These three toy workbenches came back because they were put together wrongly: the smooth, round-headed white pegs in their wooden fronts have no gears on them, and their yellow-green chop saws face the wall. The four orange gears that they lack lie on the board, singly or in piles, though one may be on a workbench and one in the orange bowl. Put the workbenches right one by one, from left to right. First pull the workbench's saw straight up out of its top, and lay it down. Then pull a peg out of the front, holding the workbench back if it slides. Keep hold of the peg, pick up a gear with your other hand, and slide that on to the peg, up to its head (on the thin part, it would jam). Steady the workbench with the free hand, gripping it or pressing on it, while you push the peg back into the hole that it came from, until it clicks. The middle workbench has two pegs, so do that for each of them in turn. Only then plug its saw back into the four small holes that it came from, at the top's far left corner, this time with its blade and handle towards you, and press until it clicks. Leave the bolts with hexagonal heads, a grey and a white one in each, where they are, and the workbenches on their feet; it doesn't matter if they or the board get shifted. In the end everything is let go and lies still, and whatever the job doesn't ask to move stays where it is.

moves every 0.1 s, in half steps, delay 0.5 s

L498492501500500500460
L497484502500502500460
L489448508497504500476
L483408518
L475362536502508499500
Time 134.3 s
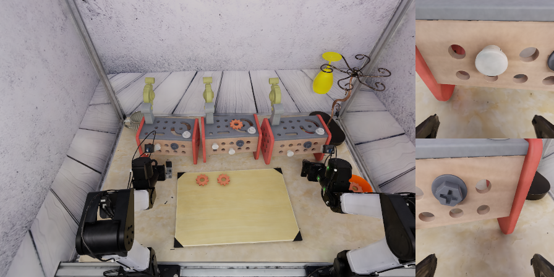C550 R607691380512544589599498488094 L444693383498546589600502502094

L474350542499512498500
L471384554489514498500
L469420558482516496500
L475474561479514495500
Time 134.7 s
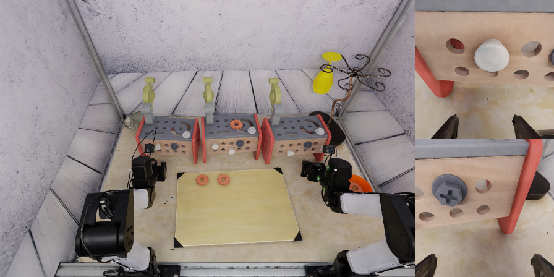C550 R607691380512544589599498488094 L443689384498549587600502501053

L481516562479512495500
L497544552482510496500
L504540549489508498500
L505522544496506498500
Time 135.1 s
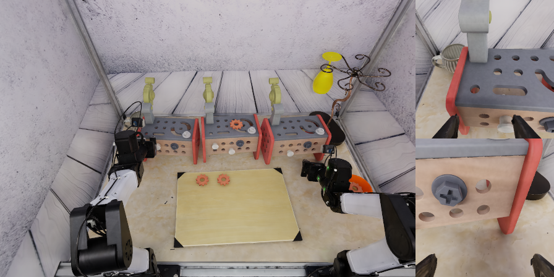C550 R607691380512544589599498488094 L436661396500543590600502498053

L505508544
L503496535504504499500
L506494525506504501500
L508490517506504501500
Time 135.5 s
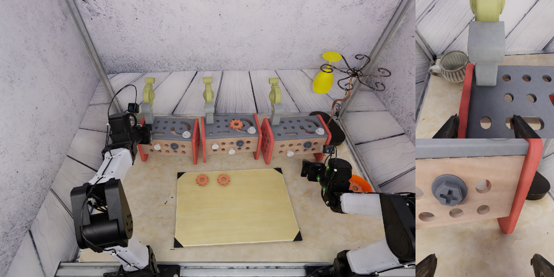C550 R607691380512544589599498488094 L434664405504550586600500495053

L508486514507504500500
L508484514507504500500
L508484514507504500500
L508486514507504500500
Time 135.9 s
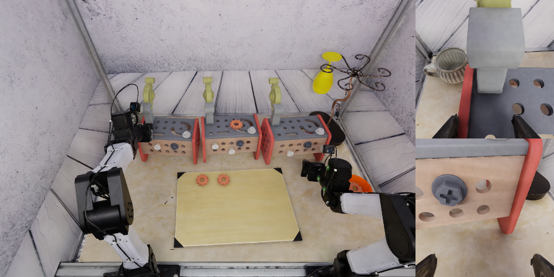C550 R607691380512544589599498488094 L433669410505553585600499495053

L507486512506504501500
L504490509
L504494505
hold
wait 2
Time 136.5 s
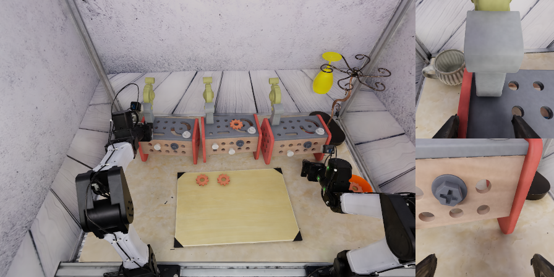C550 R607691380512544589599498488094 L434668411506552585600499494053

L499504498
hold
hold
hold
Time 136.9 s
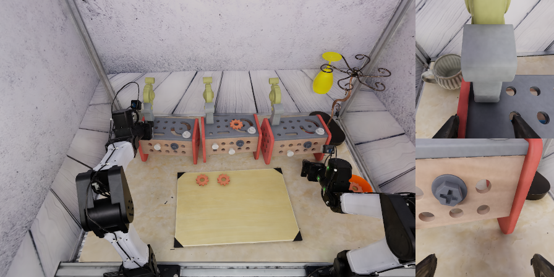C550 R607691380512544589599498488094 L434667412506550586600500493053

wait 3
L498504501
L498504504
L501506514
L502506526
L505502536
L505502541
L503498540
L500498540
L496498535
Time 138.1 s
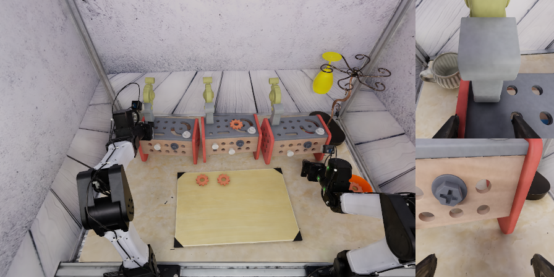C550 R607691380512544589599498488094 L434669413507552585600499492053

L497498532
L497500522
L497502512
L498502504498494497500
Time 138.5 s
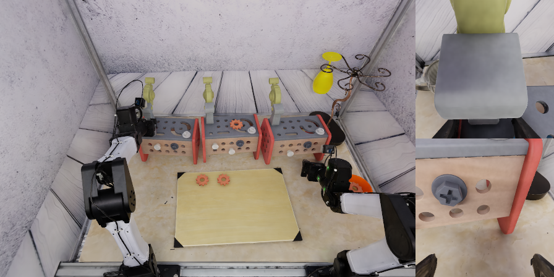C550 R607691380512544589599498488094 L435670420508551586600500491053

L496502501498494497500
L496502501498494497500
L496502501
L496502501
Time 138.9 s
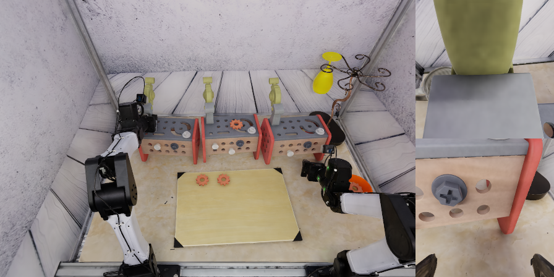C550 R607691380512544589599498488094 L435669425508550586600501490053

L497502500497496500462
L499502498497498500462
L499502498498500501480
L502502499500500500483
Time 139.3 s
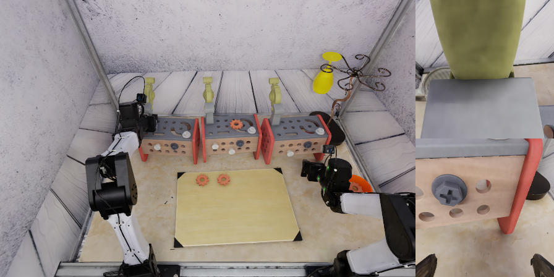C550 R607691380512544589599498488094 L436669425508550586600500491053

L502502499500500500483
L502502499500500500484
hold
hold
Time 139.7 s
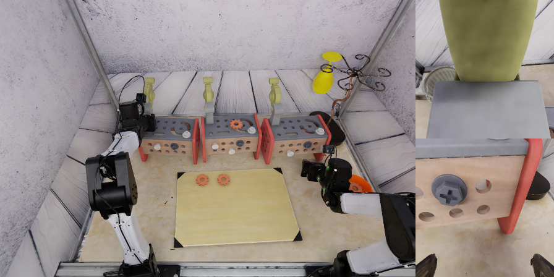C550 R607691380512544589599498488094 L435669425507550586600500492032

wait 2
L500500500
L500498500499500498490
L500492500499500496490
L502486499500500493490
L502478499501500492490
L499472498502500489490
L499470498502500489490
L500468500502500489490
L500468500504500489490
L500468500506502491490
L500468500506502491490
L501468502506502491490
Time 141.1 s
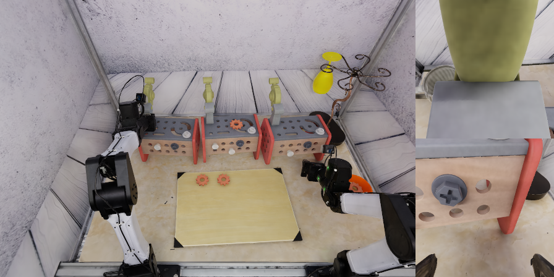C550 R607691380512544589599498488094 L435669425507551586600499493032

L503468500506502491490
L504468502506502491490
L504468502507502492490
L504470502507502492490
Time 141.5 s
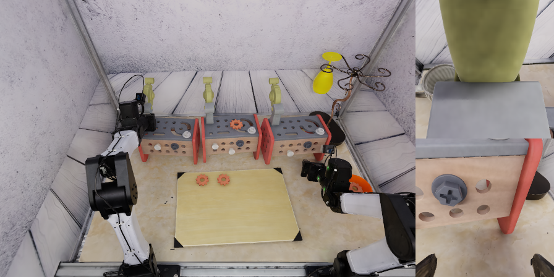C550 R607691380512544589599498488094 L435669424507552585600498493032

L504470505508502494490
L505472504508502497490
L505472504509502498490
L504474505508502501490
L502474506510502503490
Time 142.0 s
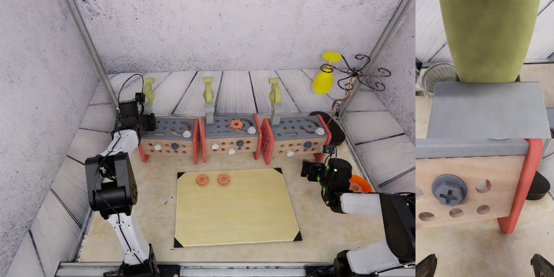C550 R607691380512544589599498488094 L435669424508553585600496494032

L501476504508502504490
L501476504508502504490
L501476504508500504490
L501476504508500504490
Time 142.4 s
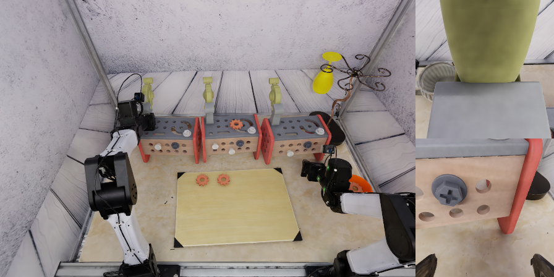C550 R607691380512544589599498488094 L436669424510553584599492493032

L498478504508500504490
L495478504508500504490
L496478505507500502490
L498482504507500502490
L498486504
L498492504
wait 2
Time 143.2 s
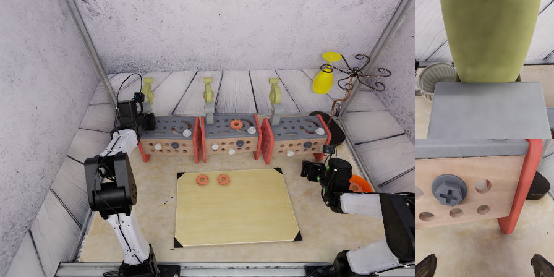C550 R607691380512544589599498488094 L436668424510552585599493493032

hold
hold
R495492504500498500460 L498502497
R489484506500498500460 L498504494498498501490
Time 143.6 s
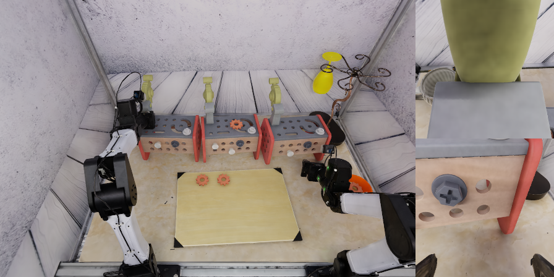C550 R607691380512544589599498488094 L436666425510550586600493493032

R469452515502492499460 L496504485500492503490
R447418527504486499460 L495504476498488504490
R423376540508482501460 L488510464496482505490
R409360542508480501473 L487520455495478506490
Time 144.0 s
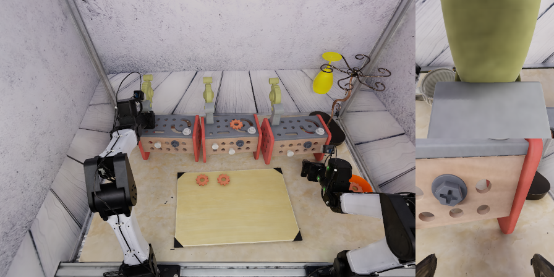C550 R607691380512544589599498488085 L436666425510550586600493492032

R395378543503478500490 L487530452492474506490
R389402542497480500500 L486536451491472504490
R381430548494482499500 L485538459491474504490
R375452556494482499500 L482538466492476503490
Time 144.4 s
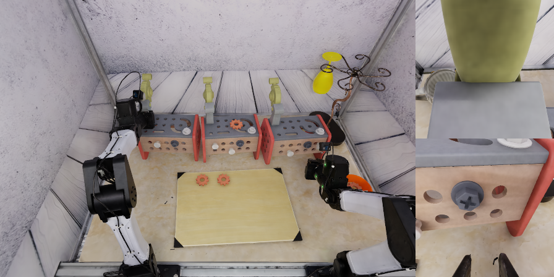C550 R602687382507545589600498493018 L435664423508548587600495494032

R369478558494482499500 L483538478494482502490
R364486559496482498500 L486542485496484501490
R359486555500484500500 L490542490496488501490
R354482551501484502500 L491542492496490501490
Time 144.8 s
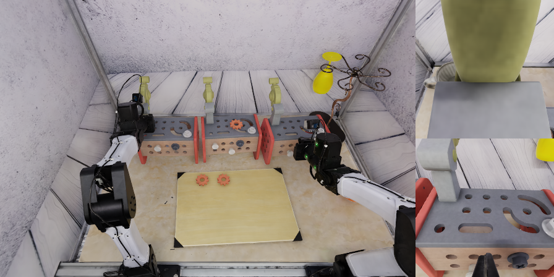C550 R583665391493539592600499508000 L435663417499549587600498502032

R350484539502484503500 L492538493496492501490
R347486529502482503500 L492536493496492501490
R346490514504482502500 L494534495494492499490
R345492503504482502500 L492536493494492499490
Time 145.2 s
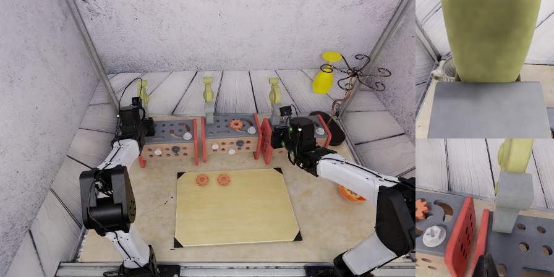C550 R560661401481541589598498521000 L434665414494550586600500507032

R344492494502482503500 L494536492494492499490
R343492487502482503500 L494536492494492499490
R342492482502482503500 L495534494493494500490
R346498480502482503500 L498524497494496499490
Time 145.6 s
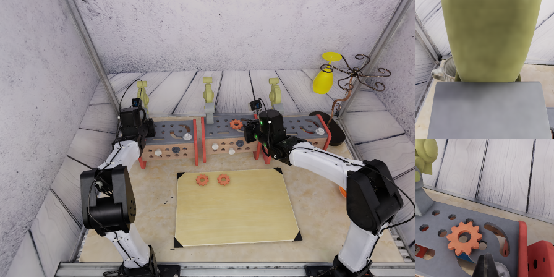C550 R534660407470540586594499534000 L434666414493549587600500508032

R346504480501482502500 L499518498
R348512480501482502500 L499516498
R364520481500484500500 L499516498
R378528481499484498500 L500514500
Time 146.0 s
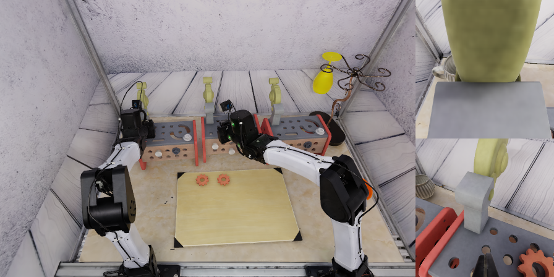C550 R503660404456538582588499548000 L433668413491550586599500510032

R411538484495486496500 L500514500
R436542488494490495500 L500514500
R467544489492494493500 L500514500
R482540493492496493500 L500514500
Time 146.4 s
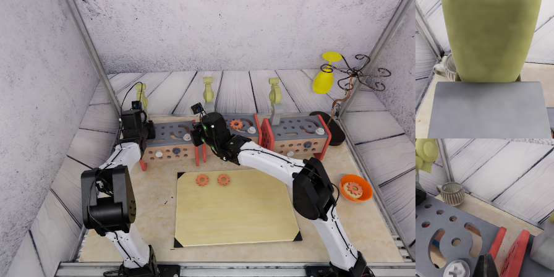C550 R480659402447534577582500557000 L433668413491550586599499511032

R492530496495498496500 L500512500
R492518496 L500512500
R492510496 L502510499
R492508496 L502510499
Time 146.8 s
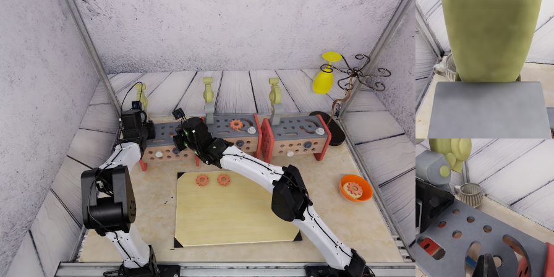C550 R465664399442535574579500562000 L433668413490550586599499511032

R492508496 L502508499
R492508496 L502508499
R492508496 L500508497
R492508496 L500506497
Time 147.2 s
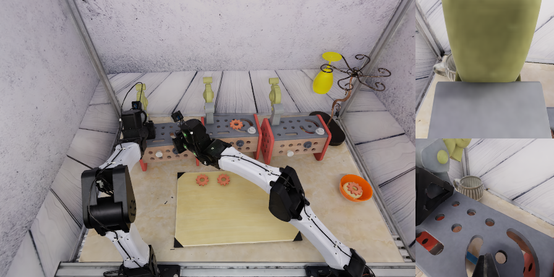C550 R465667399443538573578499562000 L433669413490550586599499512032

R492508496 L500506497
R493508498 L500506497
R494506499 L500506497
L500506497
R500496503 L500506497
R501490502 L502506499
R501488502 L500506497
R501488502 L500506497
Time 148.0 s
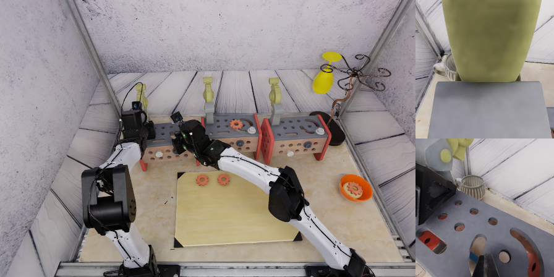C550 R464669399442539572578500563000 L433669413490550586599499512032

R501490502 L500504497
R501490502 L500504497
R498492501 L500504497
R497494500 L502504499
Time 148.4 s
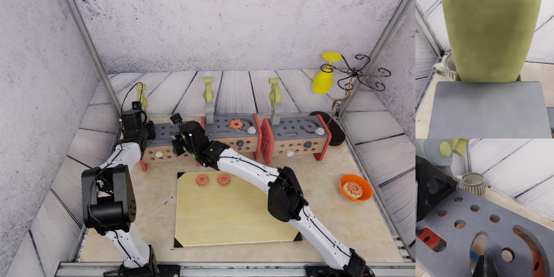C550 R464670399442539572578500563000 L433669413490550586599499512032

R494514499499498498500 L500504497
R492536496 L502504499
R499586488488498484500 L502504499
R508634481480498473500 L502504499
R523680471469496458500 L502504499
R536724461459496448500 L502504499497500502490
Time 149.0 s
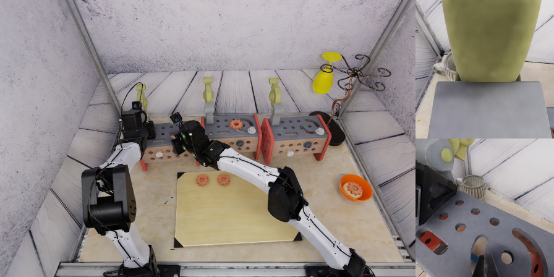C550 R464669399442538572578500563000 L433669413490550586599499512032

R551764447451496437500 L502502499498500511490
R565804437442496426500 L503500500498500521490
R567808436441496424500 L504498502497500532490
R569814432440496422500 L504496502497500542490
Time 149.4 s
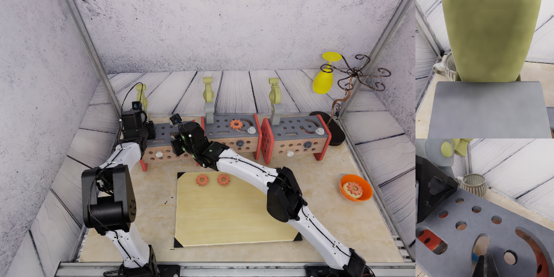C550 R463670399442538572578500563000 L433669413490550586599499512032

R570812433440496422500 L505490504499500546490
R570812433440496422500 L505484504501502544490
R570812433440496422500 L503470508505502531490
R569812432438494424500 L503458510512504519490
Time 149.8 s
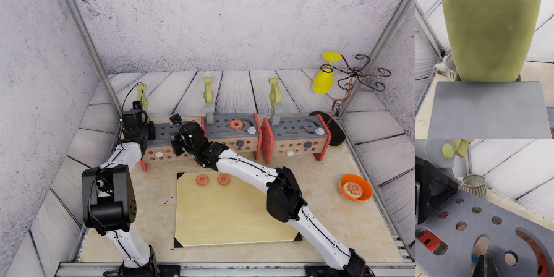C550 R463670399442538572578500563000 L433669413489550586599503512032

R569808432441494424500 L502456509512504506490
R567804433441496424500 L500454510512506496490
R555768444448496434500 L498462504508504487490
R543732453455496443500 L499468498502502479490
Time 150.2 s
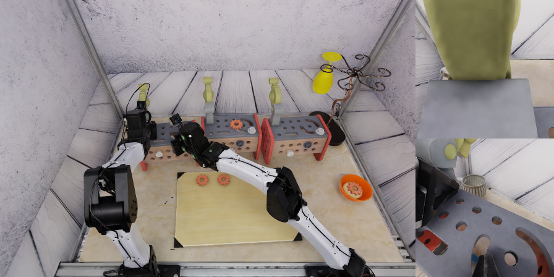C550 R463670399442537572578500563000 L433669413483549586599512512032

R529680466464496455500 L500472497498502481490
R518630477475496466500 L502472496498502484490
R509578486485498479500 L503472498500502487490
R501528492494498492500 L506470498502504489490
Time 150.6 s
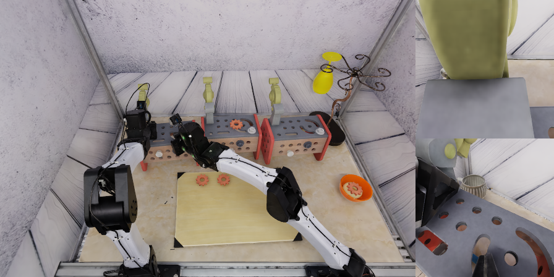C550 R463670399442537572578500563000 L433669413485549586599510512032

R499504496498498497500 L507470500503504490490
R496478498502498503500 L507470500503504490490
R498480497 L507472500503502490490
R499484498 L504472499504500492490
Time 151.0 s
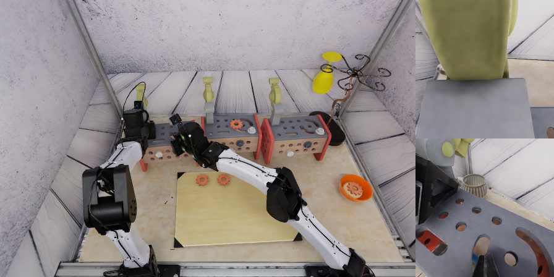C550 R463670399442538572578500563000 L433669413487551585599505512032

R499490498 L500474500505498494490
R499490498 L498474501506498495490
R500490497 L497474502508498497490
R500494497 L497474502508496497490
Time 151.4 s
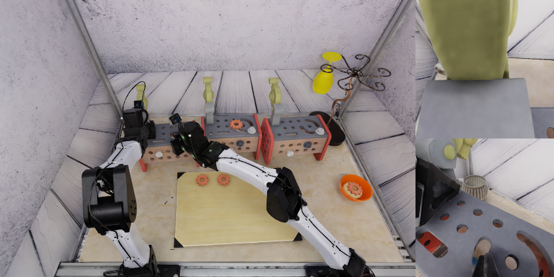C550 R463669399441537572577501563000 L433669413489552584599503511032

R500496497 L495476504509496498490
R500496497 L496476505507498500490
R500496497 L495476506508498501490
R500496497 L495476506508498501490
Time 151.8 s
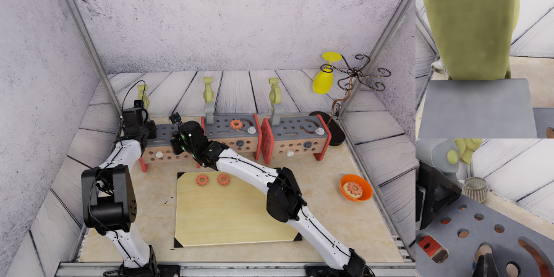C550 R462669399441537572577501563000 L434669413492554584600501509032

R500496497 L496478505508498501490
R500496497 L495478506510498503490
R502496499 L495478506508500504490
L496480505507500502490
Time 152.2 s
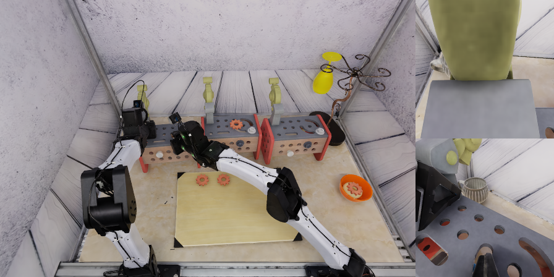C550 R462669399441537572577501564000 L434669412492555583599500510032

R500496497 L498482507507500502490
L498484507507500502490
L498486507507500502490
L498486507507500502490
L498488507
L498492504
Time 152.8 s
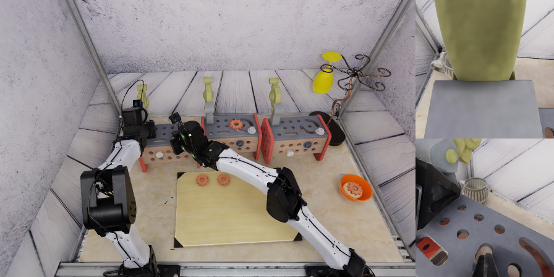C550 R462668399440536572577501564000 L434668412492554584599499510031

L498494501
hold
hold
R500504500
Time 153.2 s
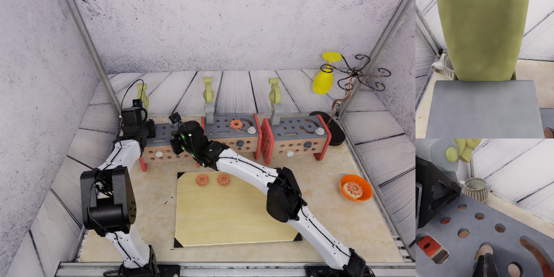C550 R462668399440536572577501564000 L434667412492553584599499510031

R501506502 L499504498
R501506502 L500506500
R501506502 L500504500
R501504502 L497504500
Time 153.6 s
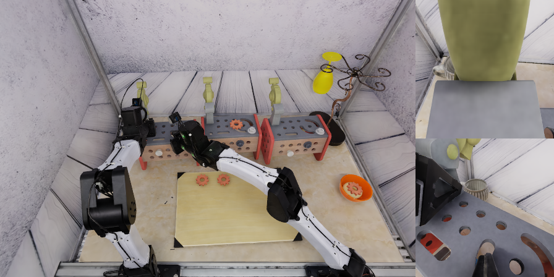C550 R462668398440536572577501564000 L434666413491551586599500510031

R501504502 L498504501
L500504500
R501504502 L500504500
L499504498
R500506500 L500506500
R502508499499502498500 L500508500
R503524498496500495500 L500512500
R506540495494500492500 L500516500
R512586489486500481500 L500522500
R518632481476500471500 L500528500
R530680473466498458500 L500528503
R544724465458498447500 L499522506
R558764454451498437500 L498492514512498496490
R575810440441498424500 L497464522524498495490
R581826435438498419500 L496424528537496493490
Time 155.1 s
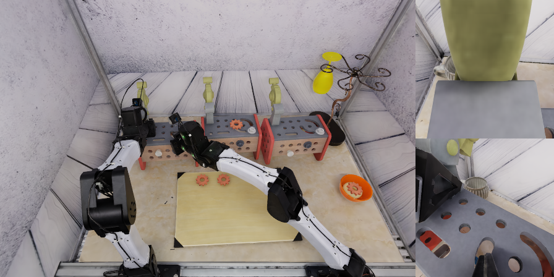C550 R462669398441537571577501564000 L434666413491551585599501510031

R589842429432498416500 L493384535550496490490
R589840429432498416500 L493344538563494488490
R588840430432498416500 L493304540578494487490
R586838428432498416500 L491288539582494489490
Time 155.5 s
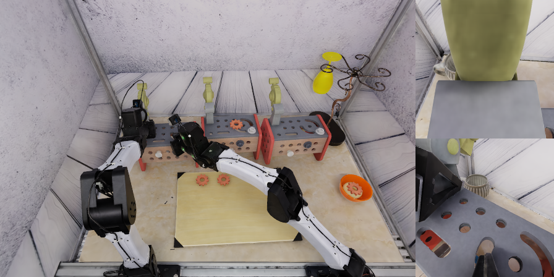C550 R462670397441538571577501564000 L434667412491551585599501510031

R584834428435498419500 L495314524568498494490
R584834428435498419500 L502450506520500510490
R583834431435498419500 L504576512478500521490
R582830429435498419500 L504668522446498528490
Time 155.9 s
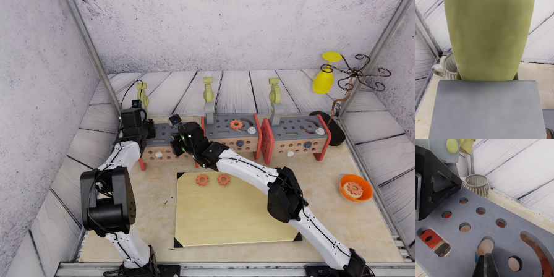C550 R463671398441539571577500564000 L433661415492542590599495512031

R582834429435496419500 L505706524431498531490
R575812437441498424500 L502758513412500518490
R565792444446498431500 L504804505395500503490
R551744457454498442500 L505820494391500494490
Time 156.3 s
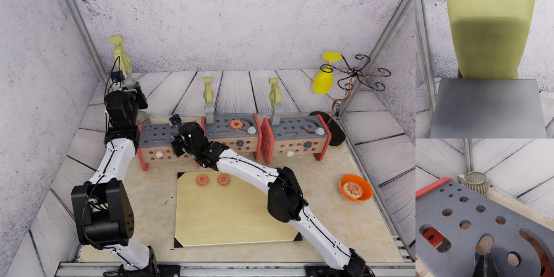C550 R463671397441540571577500564000 L433619416490496599599489509031

R535694469464498455500 L506818481390500489490
R523642481473500467500 L507774475407500492490
R510592490485500479500 L508730474422502496490
R505544496493500490500 L509694476436502498490
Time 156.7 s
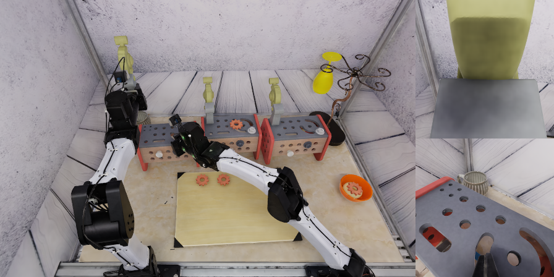C550 R463671397442540571577500564000 L432625416489505599599499511031

R497498502501500502500 L509678478443502500490
R497492502502500503500 L510672480446502501490
R496480505504500505500 L508670481446502501490
R496482505504500505500 L508670481446502501490
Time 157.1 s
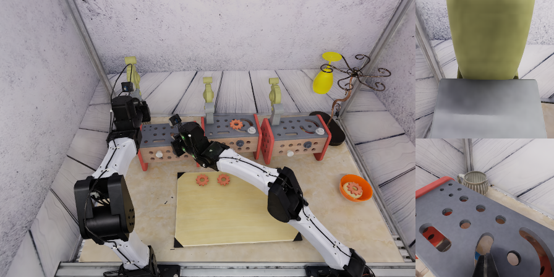C550 R463671397442540571577500564000 L432643416490528595599497511031

R495482504504500505500 L506660481448502501490
R495484506505500506500 L507628480458502501490
R495486506505500506500 L506578481471502501490
R492484506506500508500 L505530486486502501490
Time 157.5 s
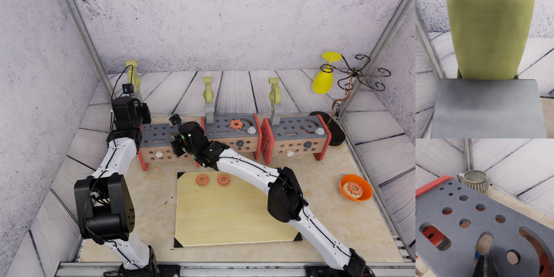C550 R463671397442541570577500564000 L432644416490530595599497511031

R493482508506500508500 L502504493
R493482508506500508500 L500496497
R492484506506500508500 L500492500
R494488505505500506500 L498490501
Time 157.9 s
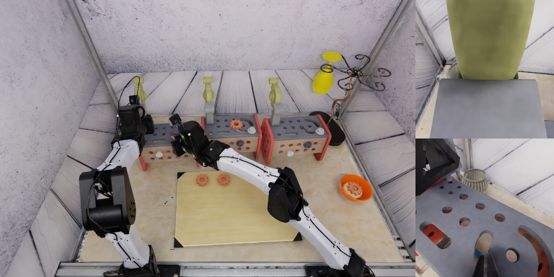C550 R464670397442542570577499564000 L433665414491549587599499511031

R496496505 L498490501
L498490501
R500506500 L498490501
R500510500 L498490501
